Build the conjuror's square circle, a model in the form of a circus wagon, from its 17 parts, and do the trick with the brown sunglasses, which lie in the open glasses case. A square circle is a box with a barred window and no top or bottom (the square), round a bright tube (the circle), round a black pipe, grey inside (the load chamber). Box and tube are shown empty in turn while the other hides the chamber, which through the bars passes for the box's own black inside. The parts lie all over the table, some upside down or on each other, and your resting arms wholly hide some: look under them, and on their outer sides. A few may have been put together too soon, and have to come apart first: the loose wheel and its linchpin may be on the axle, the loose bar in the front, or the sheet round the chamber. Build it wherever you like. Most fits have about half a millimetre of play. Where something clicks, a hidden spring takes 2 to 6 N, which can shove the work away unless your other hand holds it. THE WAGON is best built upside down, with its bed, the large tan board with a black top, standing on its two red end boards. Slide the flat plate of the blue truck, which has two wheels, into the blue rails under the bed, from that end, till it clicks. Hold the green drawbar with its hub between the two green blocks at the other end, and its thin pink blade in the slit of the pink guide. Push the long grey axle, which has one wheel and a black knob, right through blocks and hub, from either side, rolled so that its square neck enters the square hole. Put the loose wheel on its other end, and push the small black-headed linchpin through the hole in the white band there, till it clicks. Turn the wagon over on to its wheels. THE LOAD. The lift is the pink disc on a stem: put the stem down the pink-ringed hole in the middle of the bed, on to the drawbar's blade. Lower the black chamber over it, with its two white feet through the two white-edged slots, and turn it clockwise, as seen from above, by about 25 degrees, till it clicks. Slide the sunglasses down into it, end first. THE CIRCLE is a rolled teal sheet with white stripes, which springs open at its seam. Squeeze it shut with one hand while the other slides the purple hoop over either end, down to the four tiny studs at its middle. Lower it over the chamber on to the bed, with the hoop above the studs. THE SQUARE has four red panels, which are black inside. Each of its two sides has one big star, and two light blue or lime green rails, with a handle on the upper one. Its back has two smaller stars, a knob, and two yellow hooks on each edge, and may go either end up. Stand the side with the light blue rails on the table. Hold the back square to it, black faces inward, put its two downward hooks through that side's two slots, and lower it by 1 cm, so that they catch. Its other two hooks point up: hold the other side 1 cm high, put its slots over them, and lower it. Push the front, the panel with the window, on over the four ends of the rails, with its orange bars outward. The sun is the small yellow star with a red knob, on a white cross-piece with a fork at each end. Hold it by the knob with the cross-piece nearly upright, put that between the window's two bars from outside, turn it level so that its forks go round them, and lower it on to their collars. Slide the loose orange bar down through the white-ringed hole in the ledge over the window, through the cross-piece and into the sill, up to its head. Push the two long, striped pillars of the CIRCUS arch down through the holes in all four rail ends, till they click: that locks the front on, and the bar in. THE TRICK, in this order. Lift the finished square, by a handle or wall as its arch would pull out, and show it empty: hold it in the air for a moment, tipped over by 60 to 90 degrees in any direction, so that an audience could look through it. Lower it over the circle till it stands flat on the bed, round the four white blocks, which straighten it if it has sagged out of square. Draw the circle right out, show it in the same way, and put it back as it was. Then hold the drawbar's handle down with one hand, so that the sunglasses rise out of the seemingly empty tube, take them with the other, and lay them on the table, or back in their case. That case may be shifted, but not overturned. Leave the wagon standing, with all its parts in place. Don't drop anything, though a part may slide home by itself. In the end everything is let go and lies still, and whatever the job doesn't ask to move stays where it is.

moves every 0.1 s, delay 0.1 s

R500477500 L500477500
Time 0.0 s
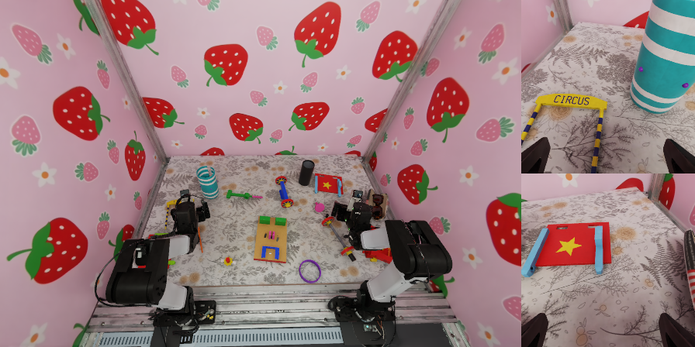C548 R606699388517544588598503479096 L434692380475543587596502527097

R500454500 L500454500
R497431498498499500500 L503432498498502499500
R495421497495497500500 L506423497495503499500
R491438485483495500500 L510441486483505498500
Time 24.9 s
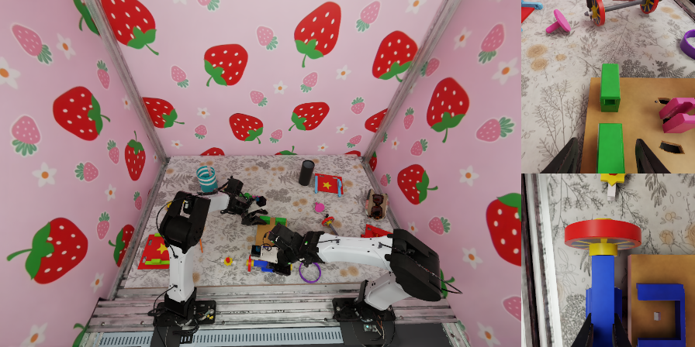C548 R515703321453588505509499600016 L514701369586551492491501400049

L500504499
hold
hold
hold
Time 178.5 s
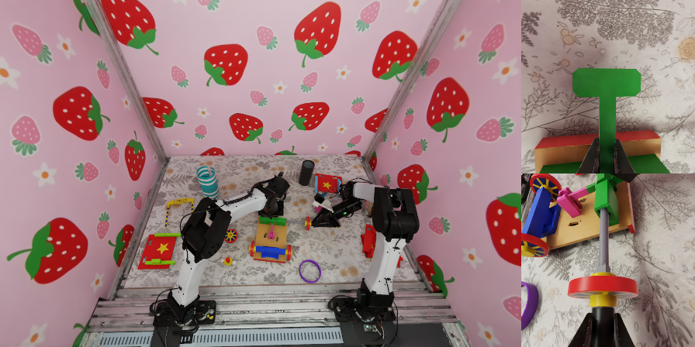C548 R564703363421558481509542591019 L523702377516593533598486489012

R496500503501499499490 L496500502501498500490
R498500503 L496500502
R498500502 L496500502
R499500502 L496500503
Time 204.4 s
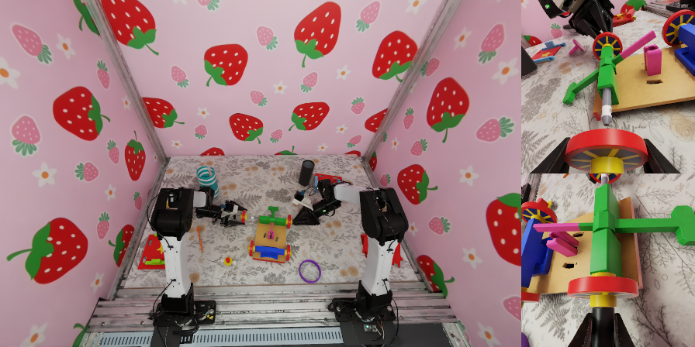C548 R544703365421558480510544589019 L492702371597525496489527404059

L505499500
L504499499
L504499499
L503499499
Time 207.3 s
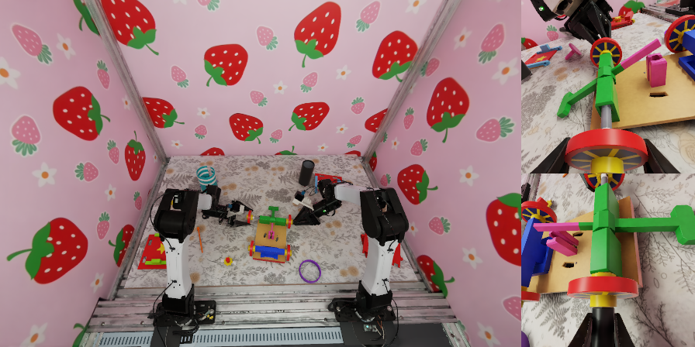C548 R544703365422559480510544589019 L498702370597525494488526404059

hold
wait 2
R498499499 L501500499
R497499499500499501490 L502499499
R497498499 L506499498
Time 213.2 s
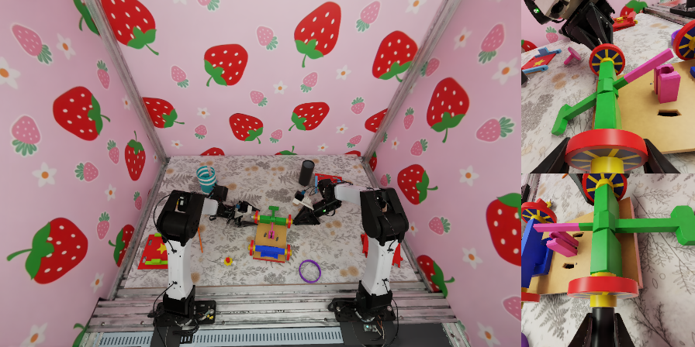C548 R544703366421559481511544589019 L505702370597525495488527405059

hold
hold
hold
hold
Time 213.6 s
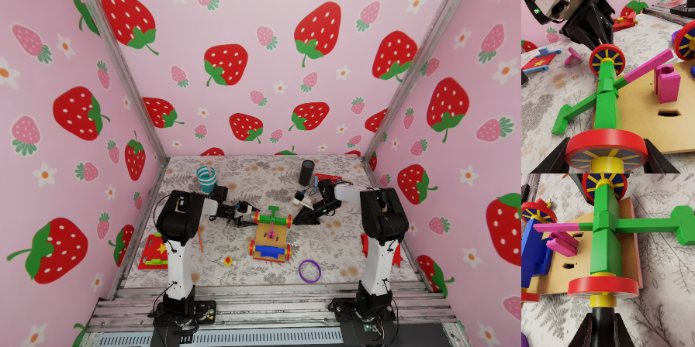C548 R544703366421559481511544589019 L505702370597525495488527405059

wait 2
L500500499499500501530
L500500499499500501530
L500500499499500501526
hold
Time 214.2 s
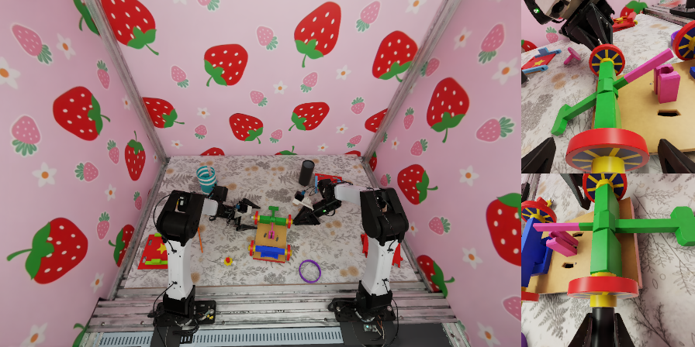C548 R544703365421559481510543590019 L505702370597525495488527404087

hold
hold
L496499502501499500500
L492498504502499499500
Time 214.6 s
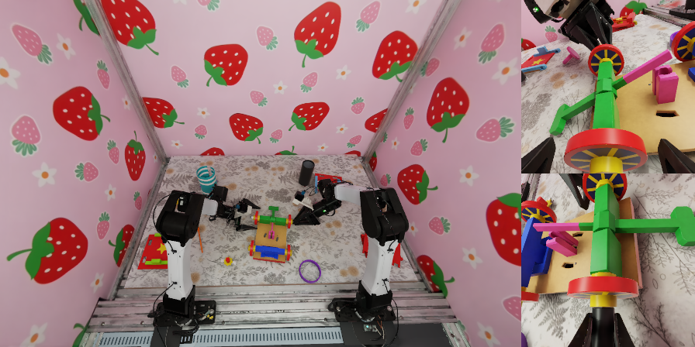C548 R544703365421559480510543590019 L505702369597525495488525404088

L486496503
L482495503
L481493503
L485492502502502498500
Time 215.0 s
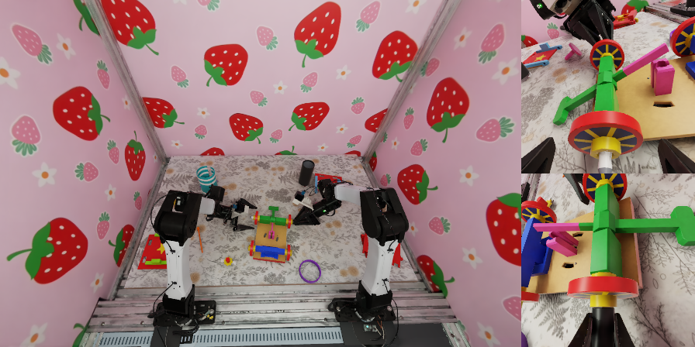C548 R544703365421559480510543590019 L501702370597526496490526404088

L489493499501502498500
L491494497500502497500
L491496496499502497500
L491495498499502497500
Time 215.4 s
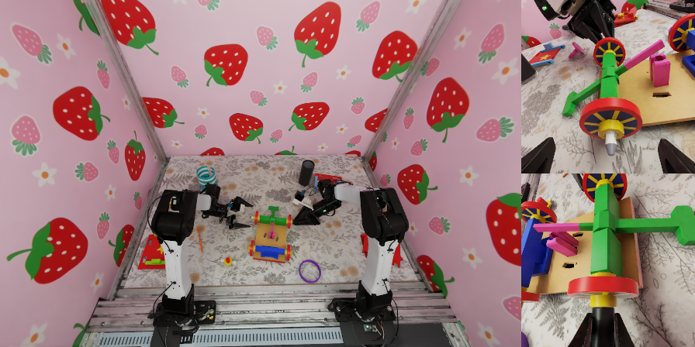C548 R544703365422559480510544589019 L497700371596527496489528405088

L491495500499501496500
L494498498498501496500
L497501497497501496500
L500501498497501496500
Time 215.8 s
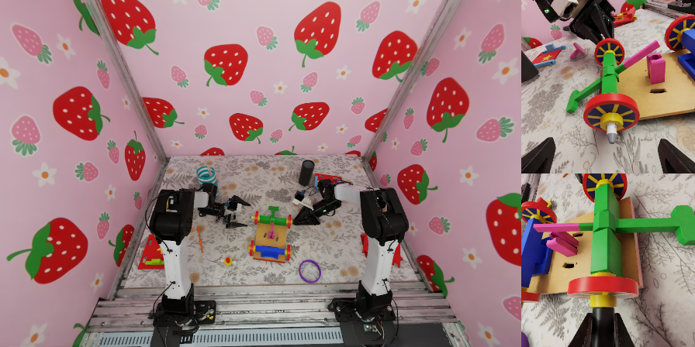C548 R544703365422559480510544589019 L495699371596527497488529405088

L500501500498501496500
L500501500498500496500
L500501500498500496500
L500502500497500497500
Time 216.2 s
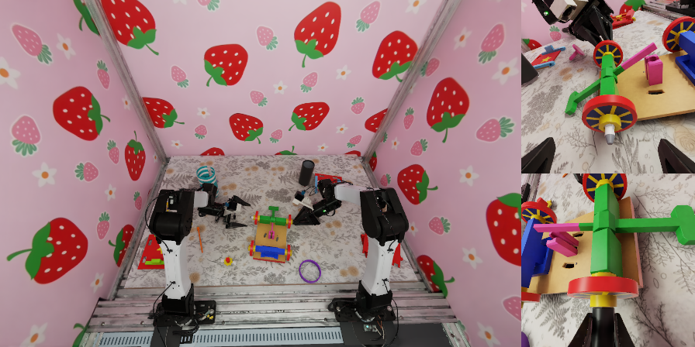C548 R544703365422559480511544589019 L495698371596526496488529405088

L500503500498500498500
L500502500
hold
hold
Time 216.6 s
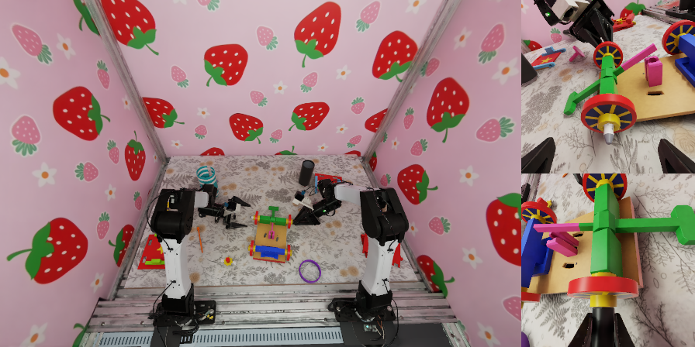C548 R544703365422559480511544589019 L495699371597524495489528405088

hold
hold
L498501501496494503496
L496501503492488506500
L495500503488483509492
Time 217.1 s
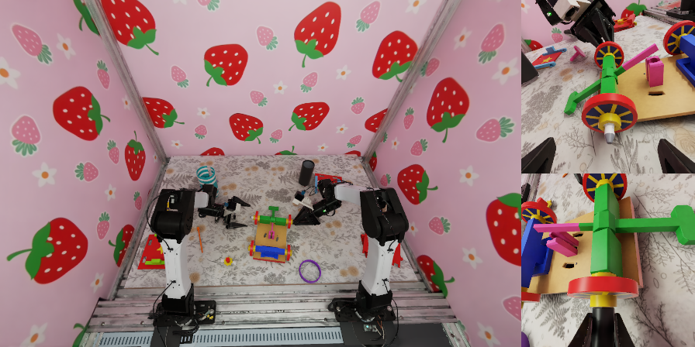C548 R544703365422559480511544589019 L494700370597524496490525404086

L495495509489481512494
L494494515490479514492
L494497515489478515495
L493500513487477515493
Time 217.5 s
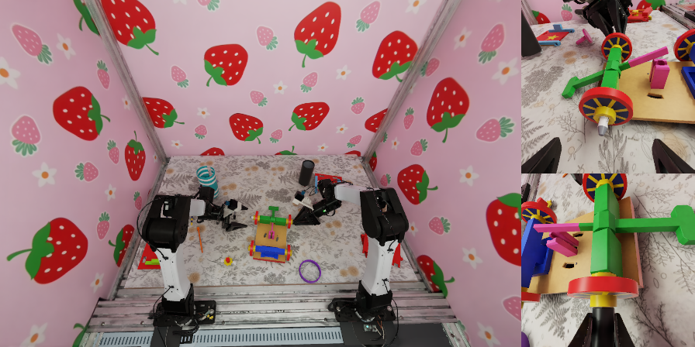C548 R544703365422559480511544589019 L493699370594534509506508401075

L493501512487477515495
L493501511487477515492
L493501510487477515494
L492501510487476515492
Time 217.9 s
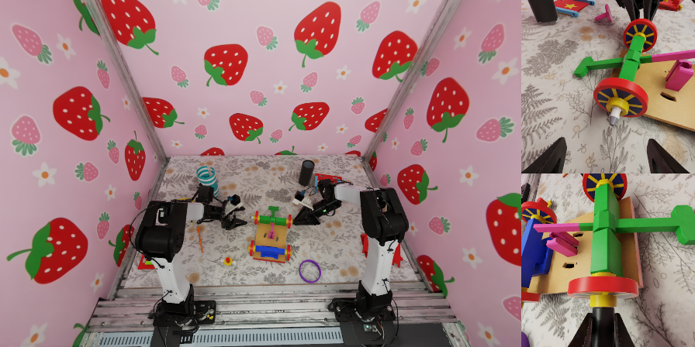C548 R544703365422559480511544589019 L491700371586548519525495403066

L491501509487476515495
L490502507487476515492
L489503506486476515494
L488502506486476516492
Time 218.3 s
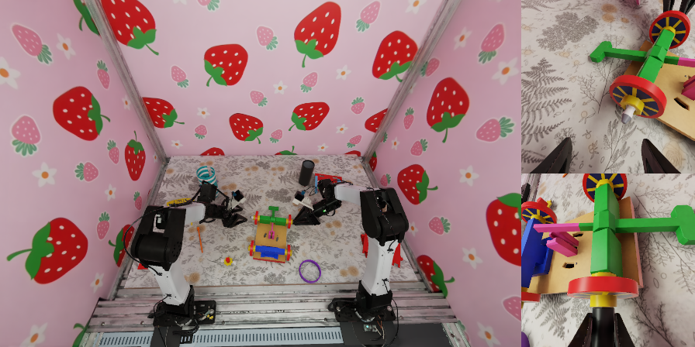C548 R544703365422559480511544589019 L490701372575561526543485411057

L488500508487475516495
L488495511488475516493
L488493511489475515495
L487493511489475515492
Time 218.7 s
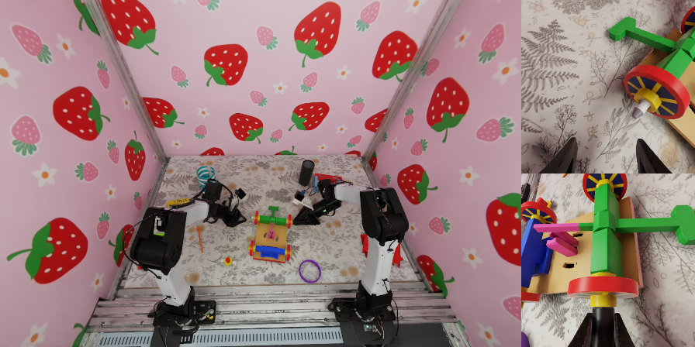C548 R544703365422559480511544589019 L489702373560575527561478424048

L486494509489475515494
L486495508489475516493
L486496507489476516500
L485499506488476516500
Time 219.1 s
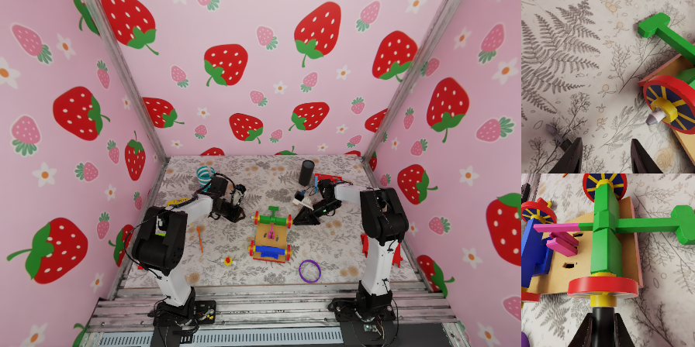C548 R544703365422559480511544589019 L487701374547584526575477439040

L484503505487475516500
L484506503486475517500
L484505502486476517500
L484503502486476517500
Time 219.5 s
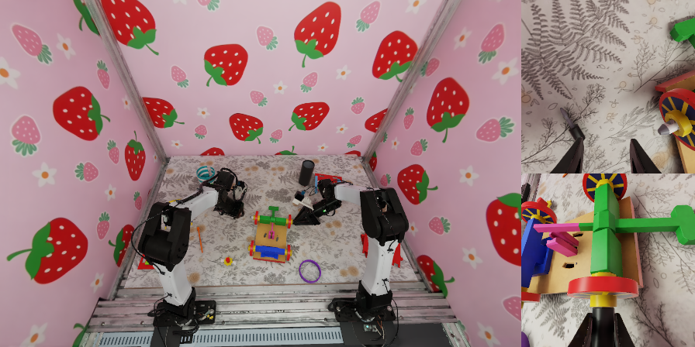C548 R544703365422559480511544589019 L485701376530593520590479461039

L484502501486476517500
L483502500486476518500
L483503498486477518500
L483503496486477518500
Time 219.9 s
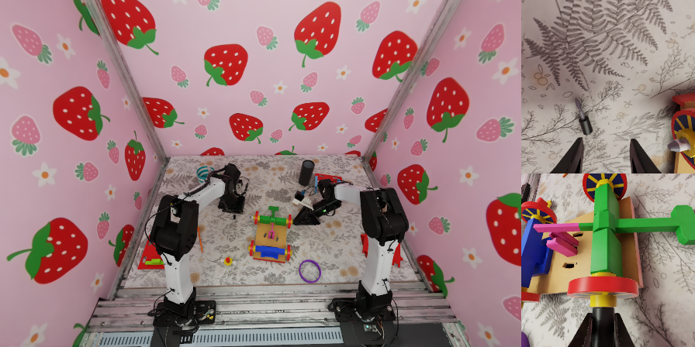C548 R544703365422559480511544589019 L483701377518598511597485479039

L483502495486477518500
L485501496490483515500
L487500495494489512500
L489500494498494510500
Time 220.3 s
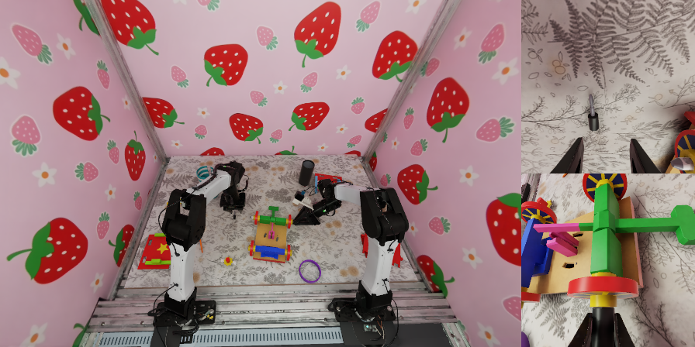C548 R544703365422559480511544589019 L482702378508600500600492498039

L491499497500497508500
L493499501502498507500
L494499502502499507500
L495499502503499506500
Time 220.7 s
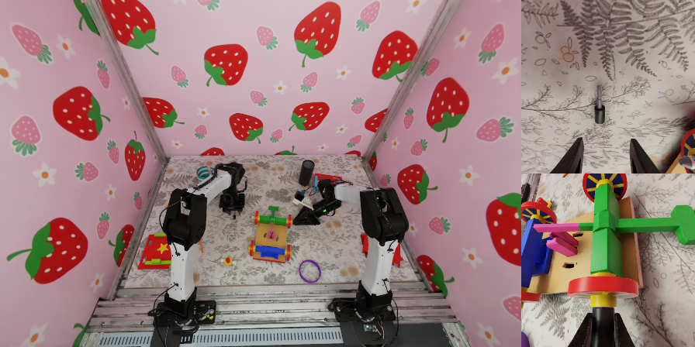C548 R544703365422559480511544589019 L480702376504600497600496502039

L496499503502499504500
L497499502502499503500
L498499502
L499499501
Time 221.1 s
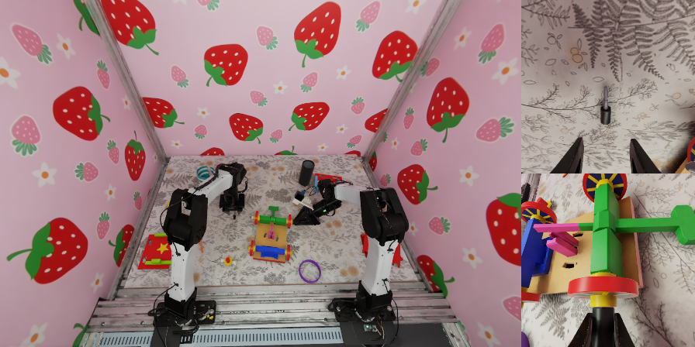C548 R544703365422559480511544589019 L479702377499600498600501503039

hold
hold
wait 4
L501505500
L501512500
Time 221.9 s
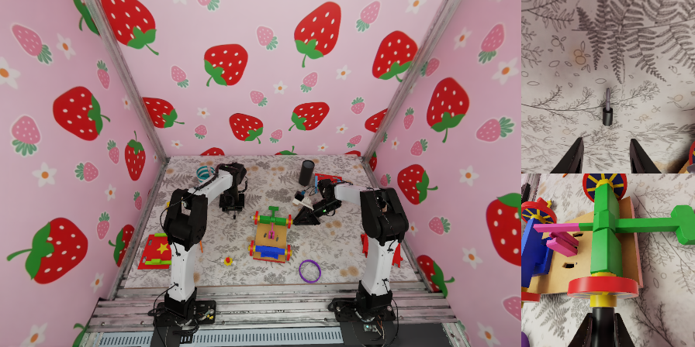C548 R544703365422559480511544589019 L479702377499600499600501503039

L500517499
L500519498
L500516499
L501515500
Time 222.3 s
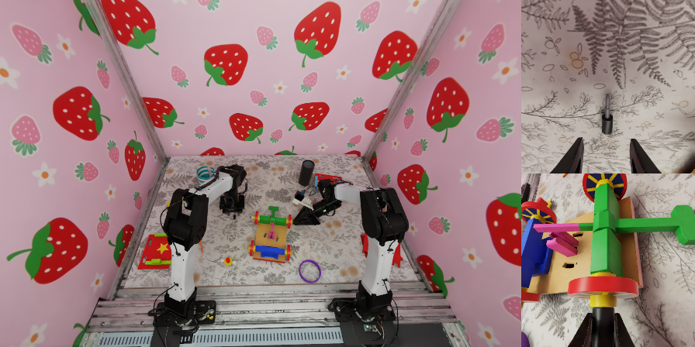C548 R544703365422559480511544589019 L479705377499600500600501503039

L501516499
L500518498
L499519497
L499520496
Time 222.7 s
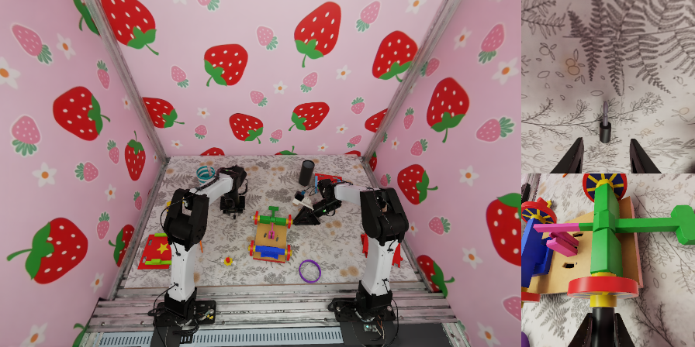C548 R544703365422559480511544589019 L480707378500600502600500503039

L499517496
L499514496
L499511497
L499511496
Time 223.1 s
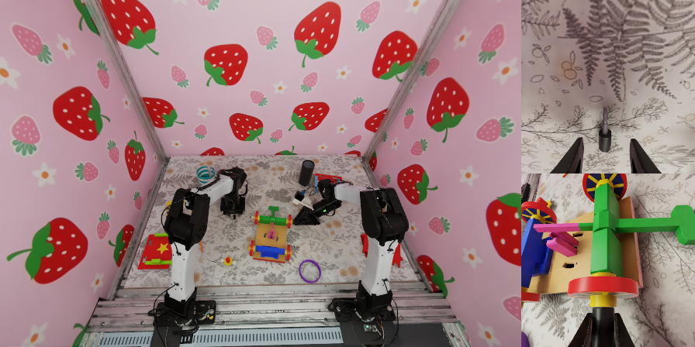C548 R544703365422559480511544589019 L480709378500600502600500503039

L499511496497501501500
L499510496
L499506497
L500502499
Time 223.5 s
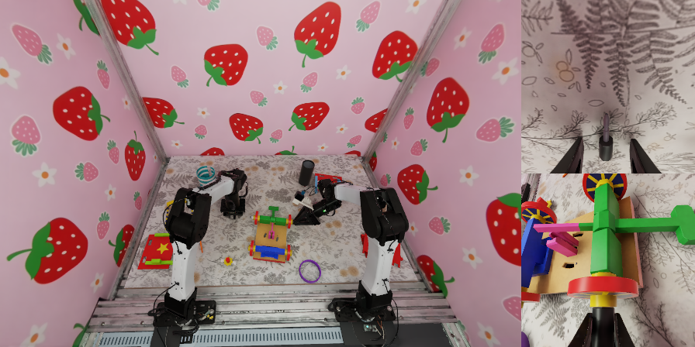C548 R544703365422559480511544589019 L479712377499600499600501503039

L500499500
hold
L500499500500500499461
L500499500500500499461
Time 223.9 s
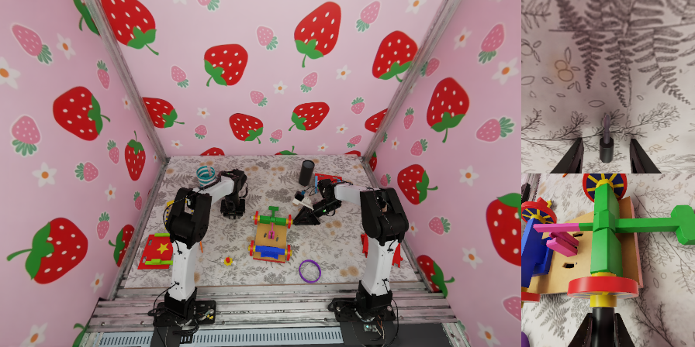C548 R544703365422559480511544589019 L479712377499600499600501503028

L500499500500500500484
L500499500500500500491
L500499500500500500491
L500499500500500500491
L500495500
L500492500
L500481500
L500470501
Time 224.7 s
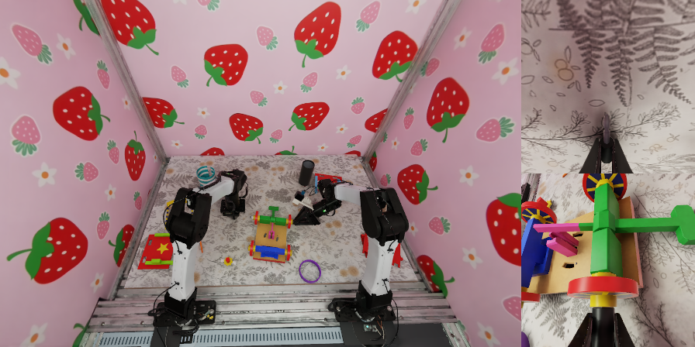C548 R544703365422559480511544589019 L479712376498600498600502503010

L501471503
L500477502
L499484499
L500486500
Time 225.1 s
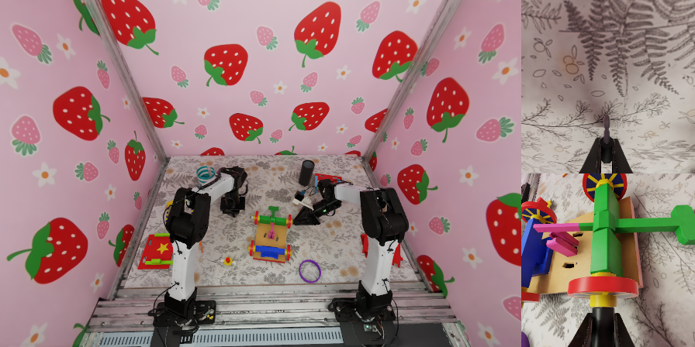C548 R544703365422559480511544589019 L479708377498600497600502503010

L500486501
L500486502503499499491
L501486503503499499491
L501488503503499499491
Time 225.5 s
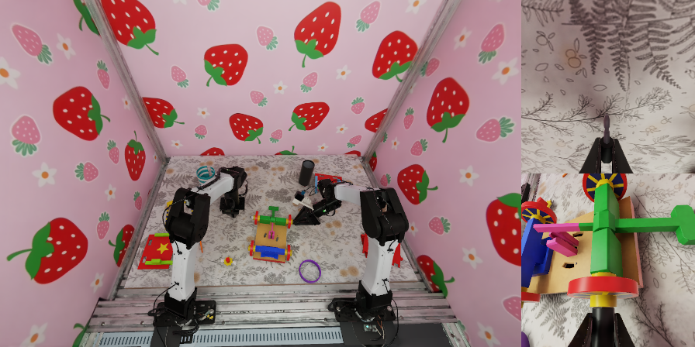C548 R544703365422559480511544589019 L479707376498600497600502503010

L501494503
hold
hold
hold
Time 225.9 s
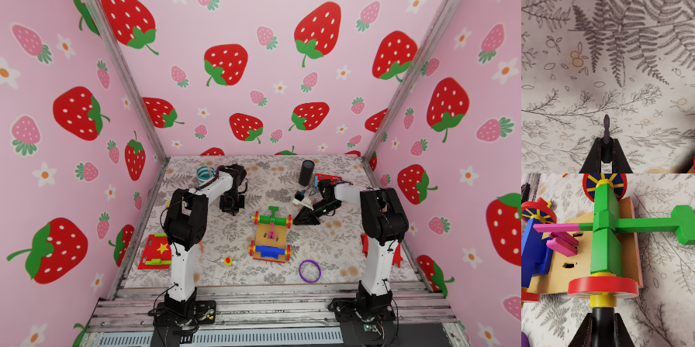C548 R544703365422559480511544589019 L479704377499600499600501503010

L504492497500501492491
L508482493499501485491
L512478490499503479491
L512479487499504476491
L513489484497505475491
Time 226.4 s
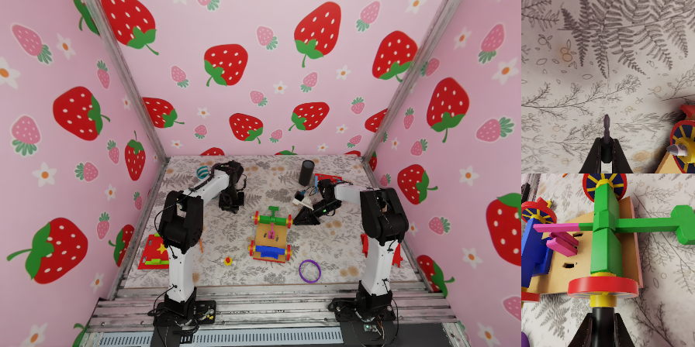C548 R544703365422559480511544589019 L481698376512599501599488502010

L516496484496505474491
L519499485497506473491
L520498487499506472491
L521497489500506471491
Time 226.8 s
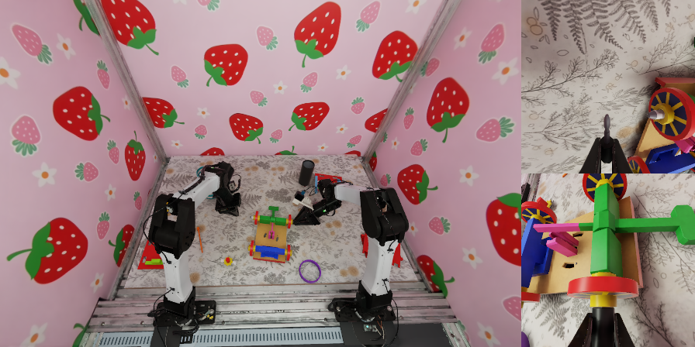C548 R544703365422559480511544589019 L484696371534594496594467502010

L521496490501506470491
L521497491501506470491
L521497490501505470491
L521496490502505470491
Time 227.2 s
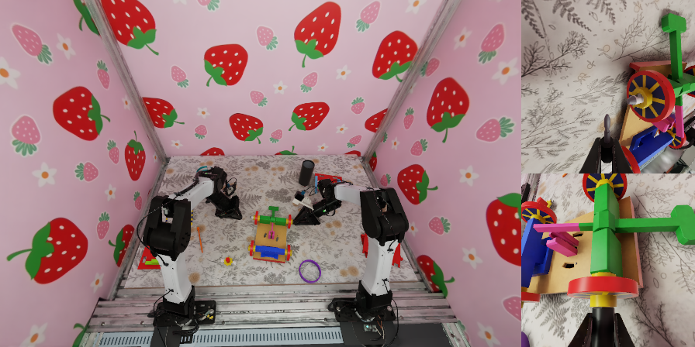C548 R544703365422559480511544589019 L487696367556583492583444501010

L521496490503505469491
L520496491503505469491
L519496491503505469491
L517499492503504471491
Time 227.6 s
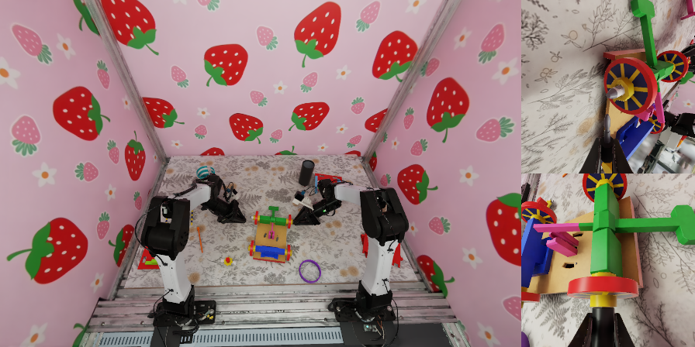C548 R544703365422559480511544589019 L492696364574566490567425499010

L516503492502504473491
L514508492500504476491
L512511493500503478491
L510511493500503480491
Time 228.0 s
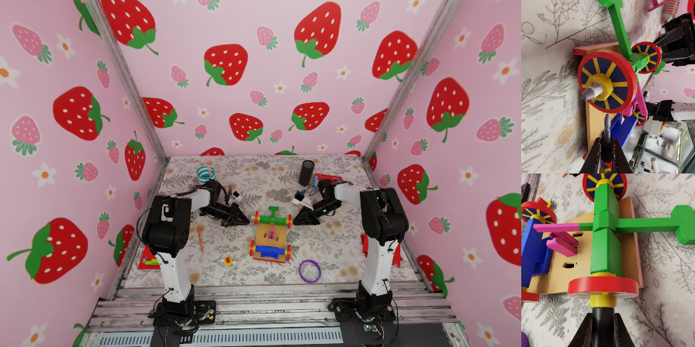C548 R544703365422559480511544589019 L496697362586550489549413496010

L508510493500502482491
L506509495500502485491
L505509494500501486491
L505510494499501486491
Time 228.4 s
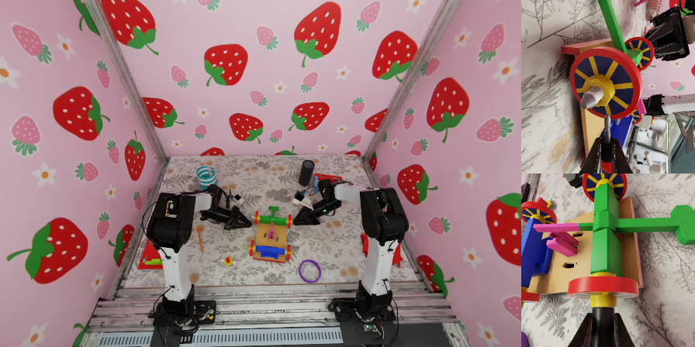C548 R544703365422559480511544589019 L498699360592538487538408495010

L505511493499501487491
L503509494499501489491
L502506494499501491491
L502504495499500493491
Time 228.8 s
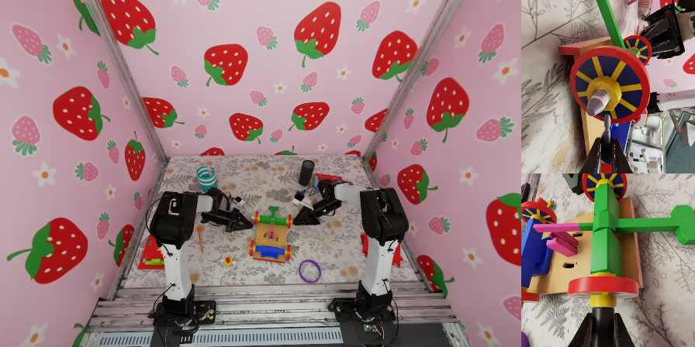C548 R545703365422559480511544589019 L499700360594532487532405495010

L501505495498500494491
L501506495498500494491
L501505495497500495491
L500505495498500496491
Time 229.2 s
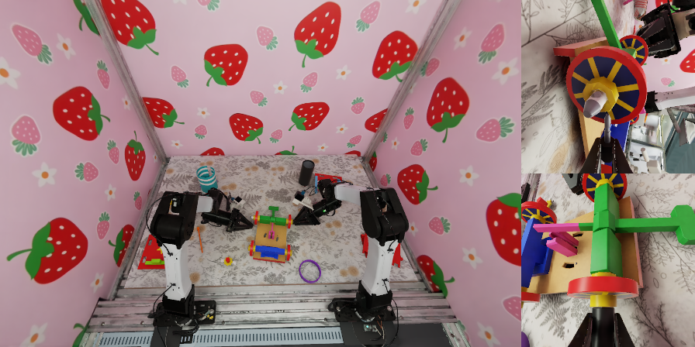C548 R545703365422559480511544589019 L499701360594530487530405495010

L500503497499500497491
hold
hold
hold
